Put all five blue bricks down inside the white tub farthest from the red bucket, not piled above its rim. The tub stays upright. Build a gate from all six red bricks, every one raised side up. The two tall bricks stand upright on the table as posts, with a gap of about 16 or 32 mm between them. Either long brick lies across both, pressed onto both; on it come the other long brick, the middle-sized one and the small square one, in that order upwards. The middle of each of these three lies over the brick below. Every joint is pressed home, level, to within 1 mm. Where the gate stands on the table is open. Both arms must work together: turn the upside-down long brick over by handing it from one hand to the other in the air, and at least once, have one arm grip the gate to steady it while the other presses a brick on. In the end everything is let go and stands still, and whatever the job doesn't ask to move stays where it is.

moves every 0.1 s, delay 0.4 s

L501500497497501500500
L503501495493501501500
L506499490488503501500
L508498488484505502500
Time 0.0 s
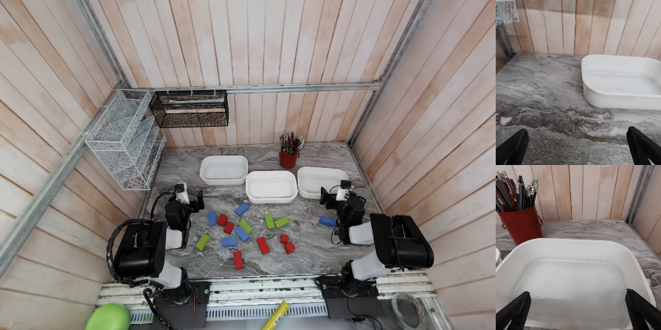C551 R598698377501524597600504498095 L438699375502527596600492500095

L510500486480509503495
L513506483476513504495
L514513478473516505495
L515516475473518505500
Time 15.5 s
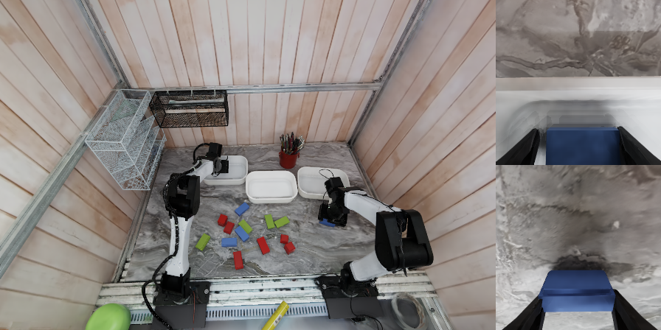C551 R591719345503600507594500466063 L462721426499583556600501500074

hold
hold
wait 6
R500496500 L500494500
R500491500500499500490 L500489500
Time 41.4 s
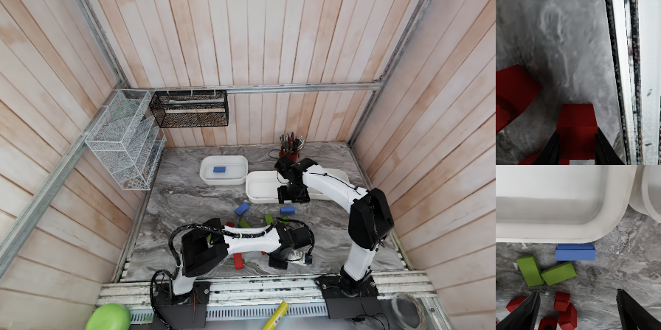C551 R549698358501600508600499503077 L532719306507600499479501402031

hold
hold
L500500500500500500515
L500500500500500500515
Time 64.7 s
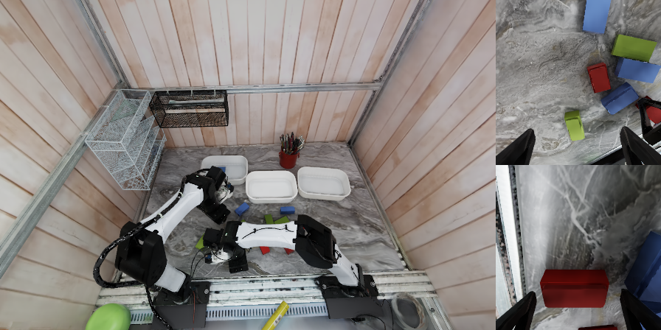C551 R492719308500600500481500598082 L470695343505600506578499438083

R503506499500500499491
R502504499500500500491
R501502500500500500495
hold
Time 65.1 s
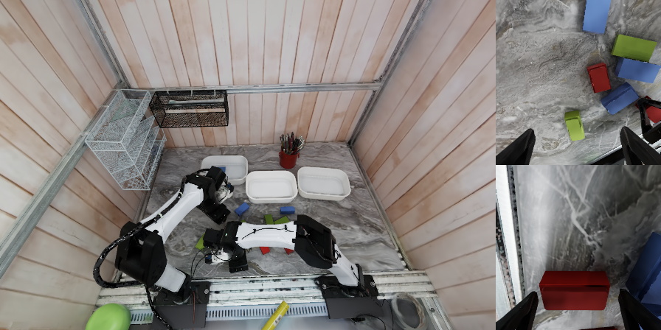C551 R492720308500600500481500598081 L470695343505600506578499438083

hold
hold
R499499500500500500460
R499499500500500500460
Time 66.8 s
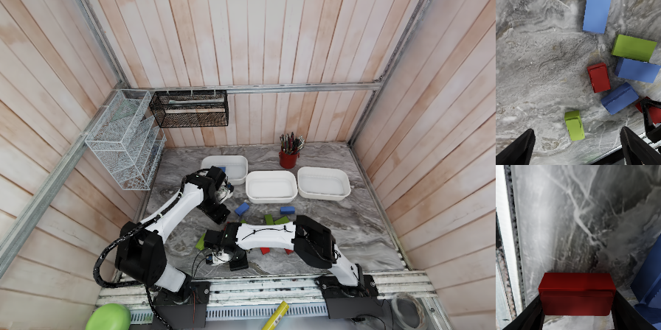C551 R493721307501600500481501598063 L470695343505600506578499438083

R500494500
R500489500
R500477500 L509503507502501498490
R501466500500498501490 L518507513505503496490
R513461503500496501490 L529511521508505493476
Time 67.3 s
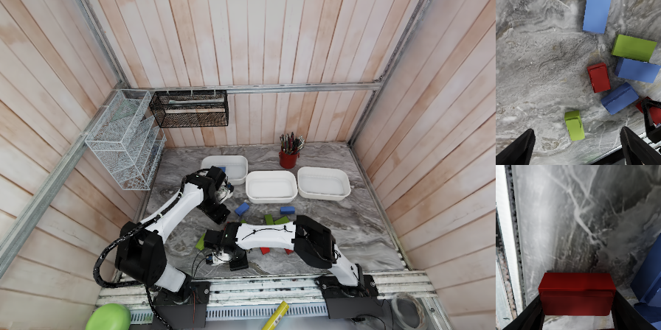C551 R493721307501600500481501598063 L470695343505600506578499438083

R526460506500495500490 L536516526510507491481
R532462508500494500490 L537517525509507491490
R540470511500494500490 L535516524509506490500
R545479514500494500490 L533514523509506490500
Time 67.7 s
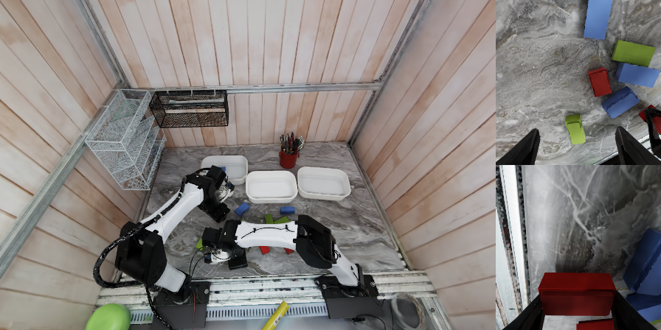C551 R492717307501600500481501598063 L471695344506599508578500438073

R550485515500493499490 L532514522508506490500
R535487511500494500490 L526511517506505493500
R534488511501493501490 L523511514505505494500
R537490512501493501490 L520510511504505494500
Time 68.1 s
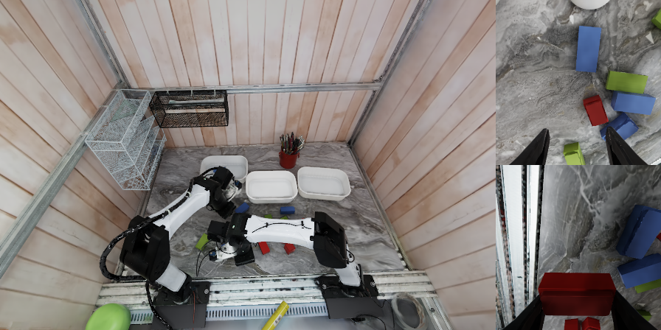C551 R500706309501600500475500597063 L480700351515597517574501433055

R546491513500492501490 L520512511504505494500
R534491513501494502490 L517512508503504495500
R533492513501493503490 L516512507503504496500
R536496512501492502490 L516511506503504496500
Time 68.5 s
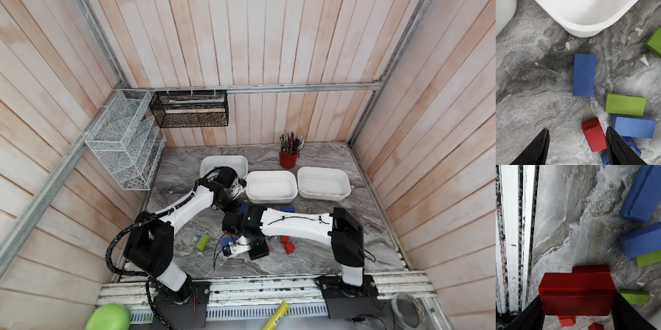C551 R511703312503600500470501595063 L486702356521595523573501431055

R541498512500492501490 L516512507503505495500
R540500514501493502490 L514512506502504496500
R534503513501492502490 L512511505502504496500
R528506510501493502490 L511509504502504497500
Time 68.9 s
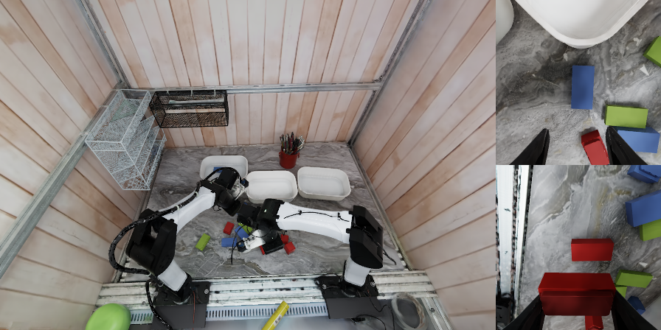C551 R523701316503600500465501594063 L488705358524594526571501430055

R520509509501493502490 L510508503501504497500
R515510507501494502490 L509506502501503498500
R511510506501495502490 L508506501500503498500
R508509505501497503490 L507506501
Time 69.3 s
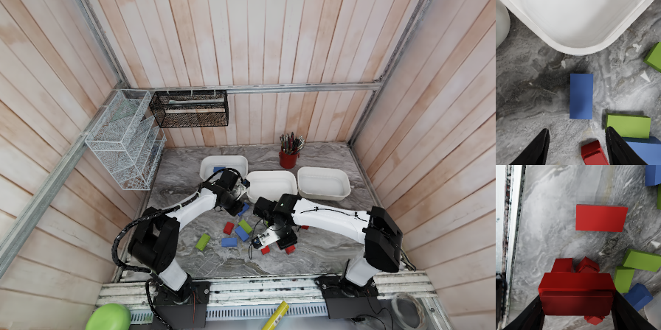C551 R534701320503600499461502592063 L490707359527592527570500429055

R506508505502498503490 L507506500
R505508504502499503490 L506505500
R504507504501499503490 L504503499
R504507504 L503501500
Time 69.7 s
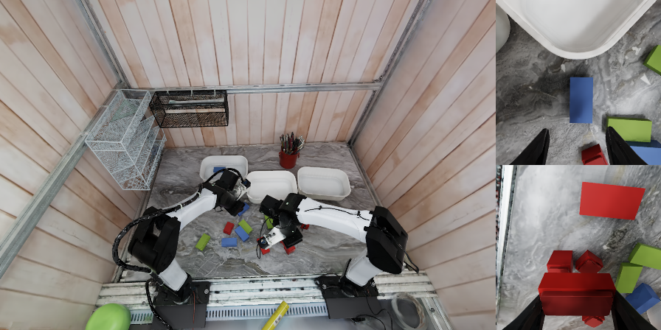C551 R540705322504600499456503590063 L491707360528592528570501428055

R504505503
R504505501
R504505500
R505504500
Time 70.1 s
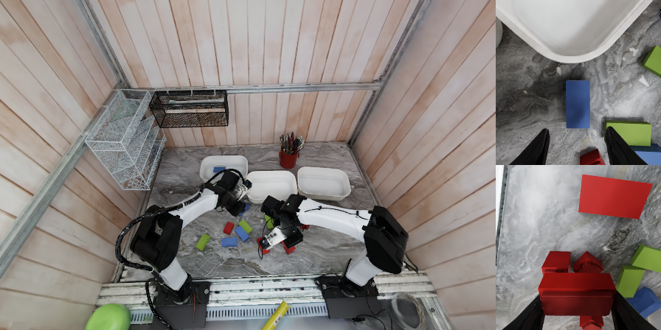C551 R540708323503600500454502589063 L492708360530591527568500427055

R505504500
R505503500
R505502500
R505502499
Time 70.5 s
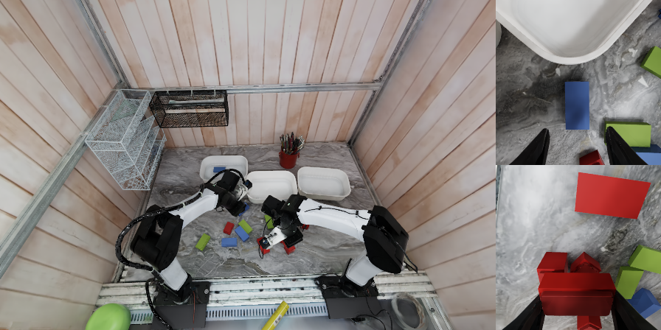C551 R540708324502600500454501589062 L493709360530591527568499427055

R505502499
R504501499
hold
R499498499
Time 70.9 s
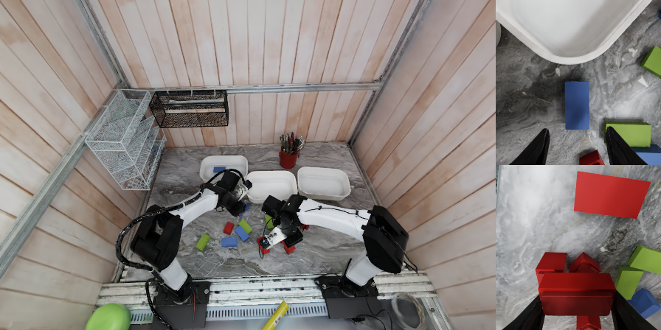C551 R540709324502600500454500589062 L493709360530591527568499427055

R499499499
hold
hold
hold
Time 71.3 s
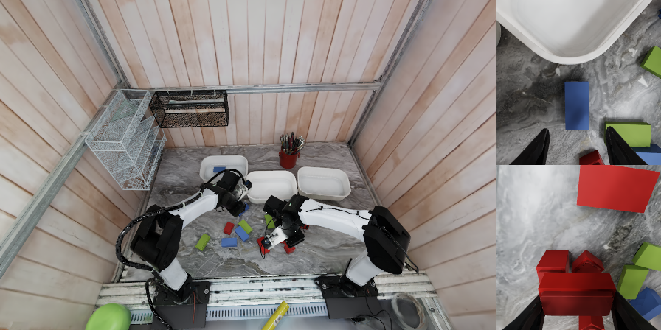C551 R542709324502600500454501589062 L493709360530591527568499427055

hold
hold
R500500502 L501506502
R501500503 L503512504
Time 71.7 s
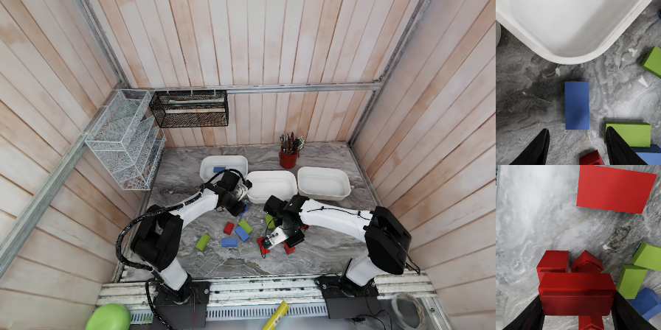C551 R542709324501600500454500589062 L493709360530591527568499427055

R501501504 L505520506
R501501504 L507524508
R500502503 L506522507
R499503502 L505519507
R499503501 L505514506
R500504501 L504511506
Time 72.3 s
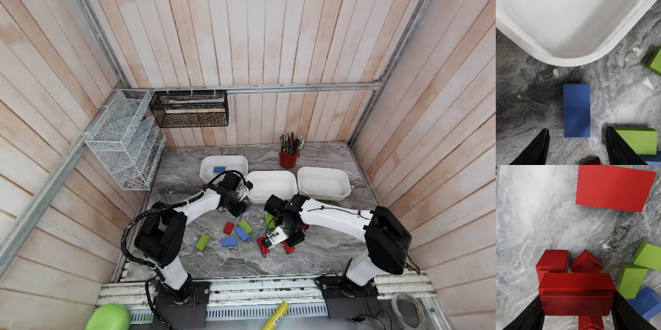C551 R542709325501600500454500589062 L494713361530592526568499426055

R500504500 L503510505
R500504500 L501508504
R500504500 L500506502501498500493
R500504500 L500504501501498500493
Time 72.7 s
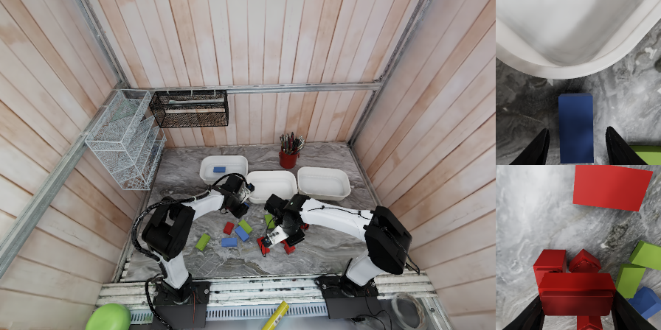C551 R542709325500600500454500589062 L495719362530592526567499426055

R501505500 L499503500501498500488
R501505500 L498503500500498500491
R501504500 L497503500500498500460
R501503500 L497503500500498501460
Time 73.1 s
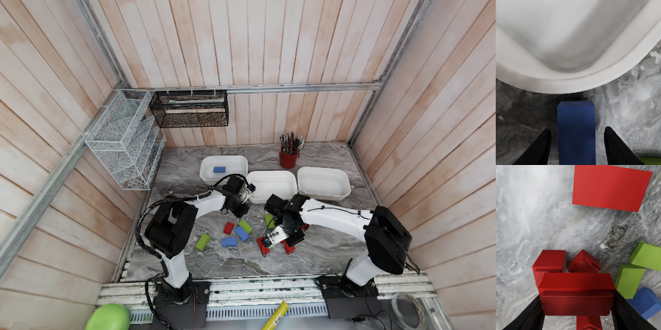C551 R542710325500600501454499589062 L496720363530592526567499426052

R500506500 L497503499500498501470
R501508500 L497503499499498501470
R501510500499500498490 L498503498499499501470
R500511500 L498503498
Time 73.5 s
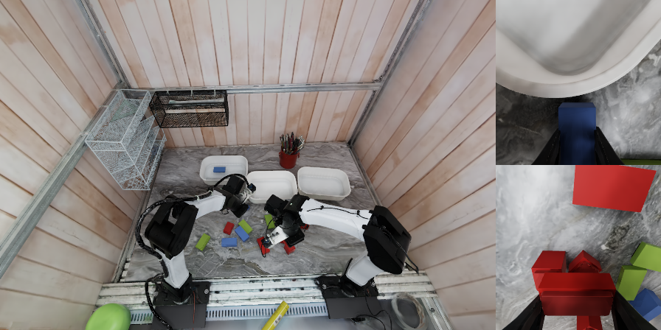C551 R542710325500600500454500589063 L497720364531591527567499426031

R500512500 L498498498
R500512500499500498490 L498492498
R501512500 L498477498
R501512499 L498463498
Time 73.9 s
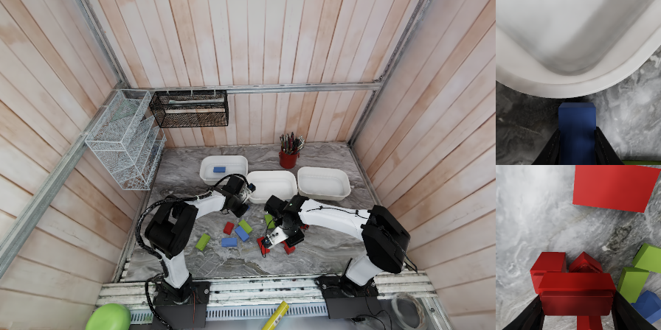C551 R542712325501600500454500589063 L497720364531591528568499426031

R502512499499500497490 L498448501
R502512499499500497490 L500436506
R502512499499500497490 L500432509504499497490
R502512499499500497490 L495435509502497498490
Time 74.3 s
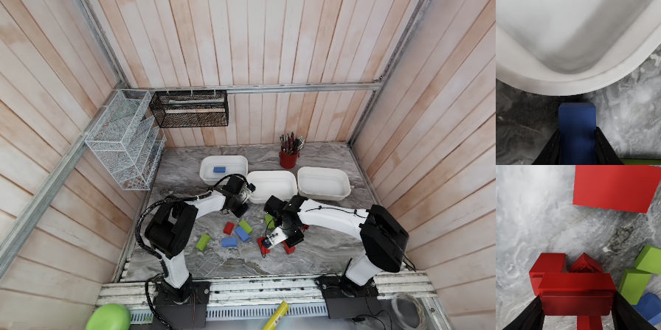C551 R542712325501600500454501589063 L496720363530592526568499427031

R502512499499500497490 L491440510500495500490
R502512499499500497490 L487441513499493500490
R502512499499500497490 L488455509500494500490
R502512499499500497490 L483463511498491501490
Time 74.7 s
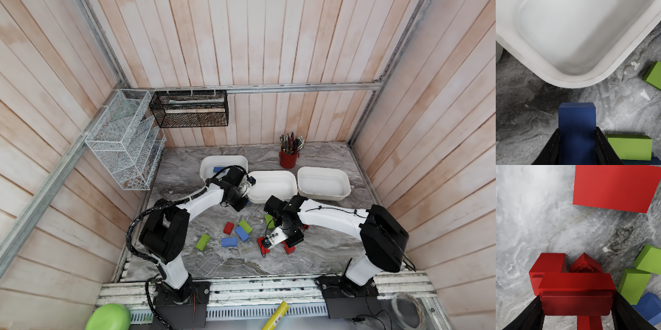C551 R542712325501600500454501589063 L496708364529592526568500427031

R502512499499500497490 L479467515496488502490
R502512499499500497490 L476462524497485502490
R502512499499500497490 L473467531498483502490
R502512499499500497490 L470476529496482503490
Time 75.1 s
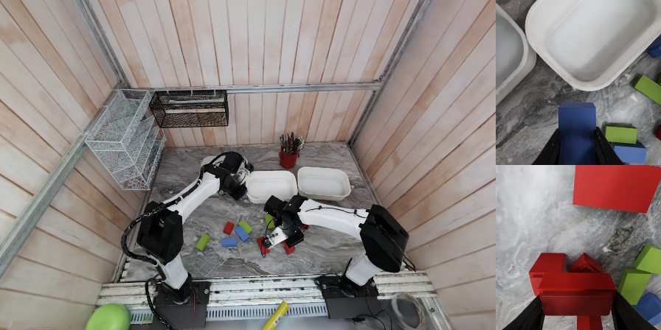C551 R542712325501600500454501589063 L494693369528592528572499431031

R502512499499500497490 L469483528495482503490
R502512499499500497490 L468487530494482503490
R502512499499500497490 L467489530495481503490
R502512499499500497490 L467490530495481502490
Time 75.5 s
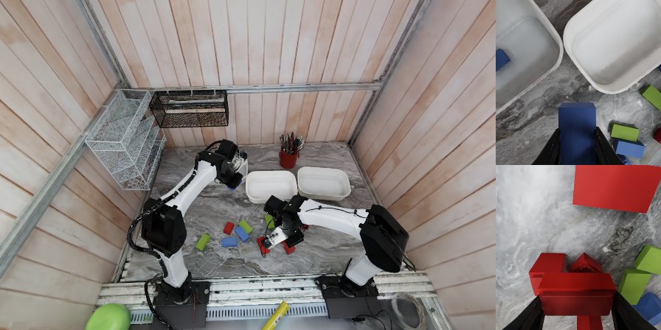C551 R542712325501600500454501589063 L488684377522593530581499442031

R502512499499500497490 L467495529496481502490
R502512499499500497490 L467498529496481501490
R502512499499500497490 L468500527497482501490
R502512499499500497490 L470506526498482500490
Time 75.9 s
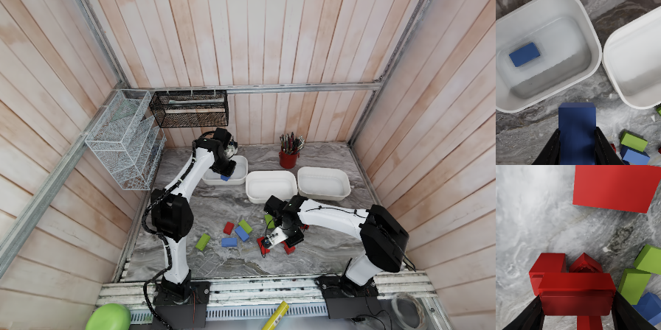C551 R542712325501600500454501589063 L481682388515595529590499456031

R502512499499500497490 L471512524499482500490
R502512499499500497490 L474514523499483500490
R502512499499500497490 L478520521499486500490
R502512499499500497490 L481524520499488500490
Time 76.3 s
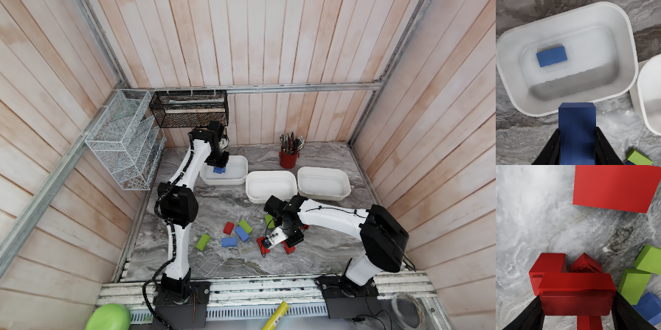C551 R542712325501600500454501589063 L471684400507596527597499476031

R502512499499500497490 L483526517499490500490
R502512499499500497490 L486530516500492500490
R502512499499500497490 L489531515500495500490
R502512499499500497490 L491527512500497501490
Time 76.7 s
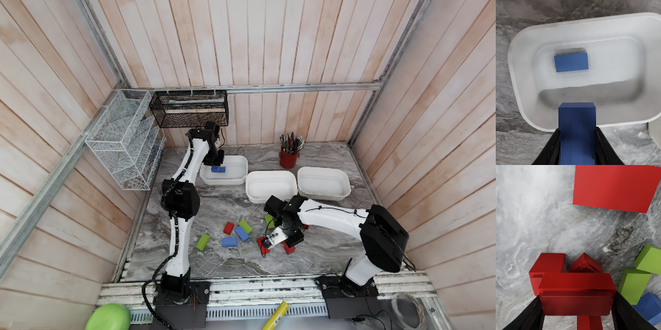C551 R542712325501600500454501589063 L464693407503597524600499491031

R502512499499500497490 L493525510
R502512499499500497490 L493523507
R502512499499500497490 L493518506501498500490
R502512499499500497490 L494511508
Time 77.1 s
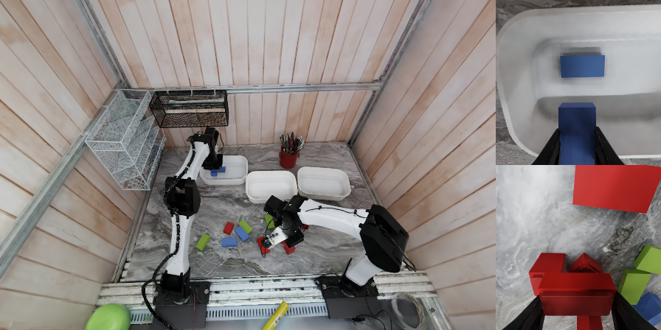C551 R542712325501600500454501589063 L461703409501598521600499498031

R502512499499500497490 L494506510504499500490
R502512499499500497490 L494507507
R502512499499500497490 L494503505
R502512499499500497490 L494501505
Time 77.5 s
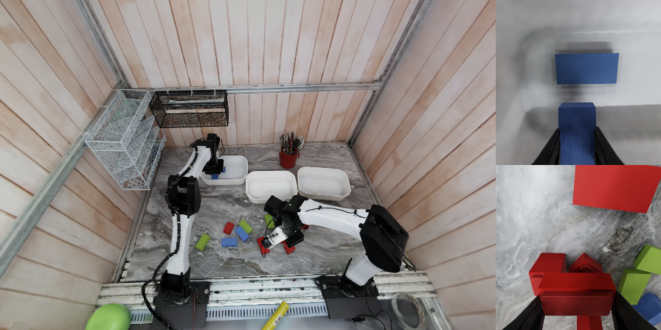C551 R542712325501600500454501589063 L461714409500598518600500498031

R502512499499500497490 L494502505
R502512499499500497490 L494503504
R502512499499500497490 L494501505
R502512499499500497490 L494500505
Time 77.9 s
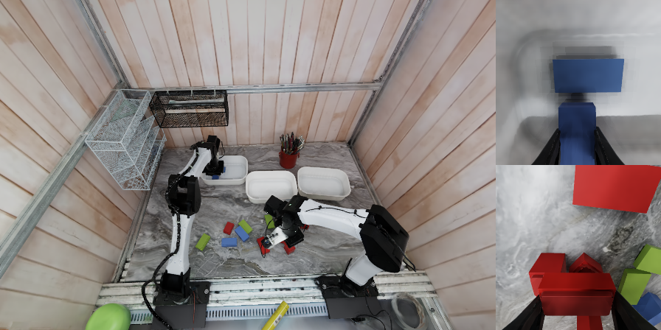C551 R542712325501600500454501589063 L461717410501598519600500499031

R502512499499500497490 L494500503
R502512499499500497490 L494500502
R502512499499500497490 L494500501500499500514
R502512499499500497490 L494500500499499500513
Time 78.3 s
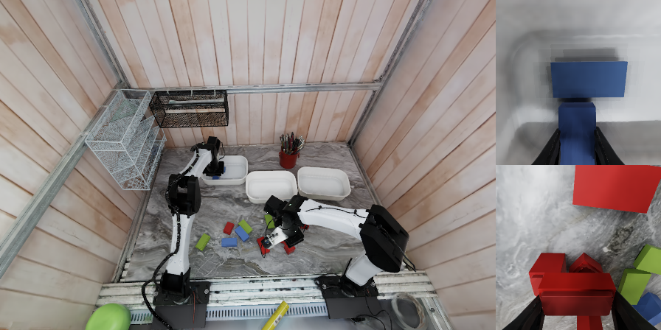C551 R542712325501600500454501589063 L461719411501598520600500499031

R502512499499500497490 L494500500499499500512
R502512499499500497490 L494499500
R502512499499500497490 L495499500
R502512499499500497490 L497499500
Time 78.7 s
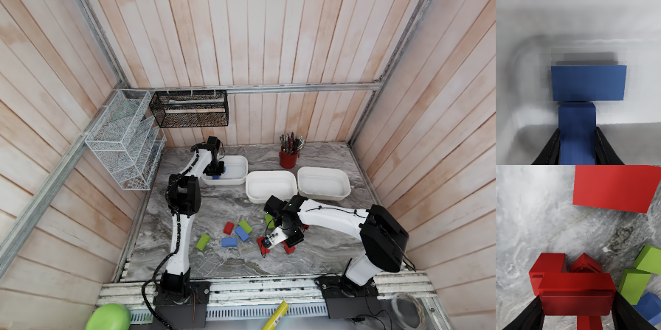C551 R542712325501600500454501589063 L461719411501598521600500499037

R502512499499500497490
R502512499499500497490 L501498501
R502512499499500497490 L501496502
R502512499499500497490 L502495503
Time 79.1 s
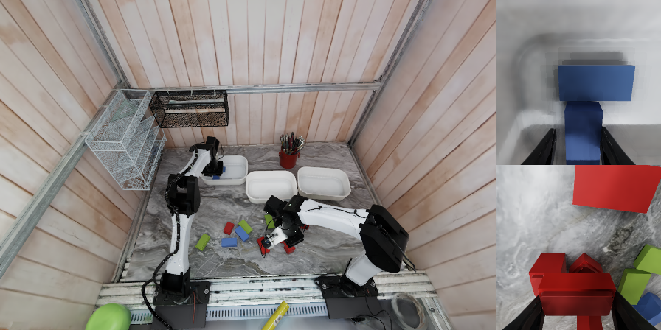C551 R542712325501600500454501589063 L459719411500598520600500500042

R502512499499500497490 L501496502
R502512499499500497490 L501498501
R502512499499500497490
R502512499499500497490
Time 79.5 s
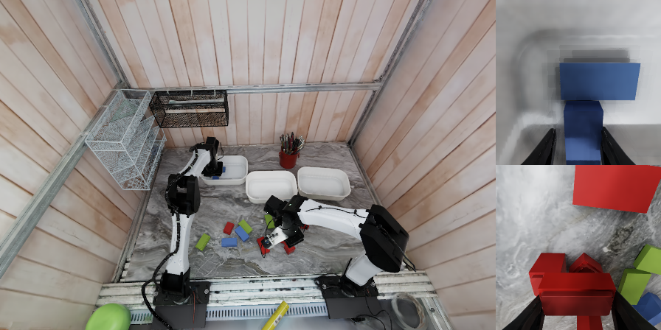C551 R542712325501600500454501589063 L459719411500598519600500500042

R502505499499500498490 L501495500
R502498498500500499490 L501489500
R502494499 L501476500501504500500
R501489499501502500490 L501466499501508500500
R501481499500506499490 L502459487501515500500
